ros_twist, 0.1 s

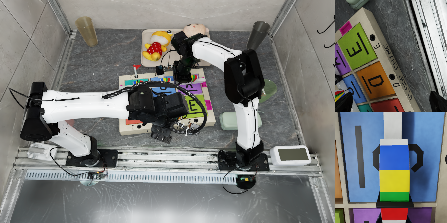R 347 -33 70, -3 27 -96, 99 14 0, 14. L 96 -16 171, 24 -32 -92, -88 33 -34, 92. Camera -197 -1 840, 45 1 -89, 2 -100 1

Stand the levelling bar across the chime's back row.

right_twist: {linear: {x: 0.000, y: -0.002, z: -0.012}, angular: {x: 0.00, y: 0.00, z: 0.00}}
right_gripper: {position: 0.000}
left_twist: {linear: {x: 0.000, y: 0.000, z: 0.000}, angular: {x: 0.00, y: 0.00, z: 0.00}}
left_gripper: {position: 0.092}
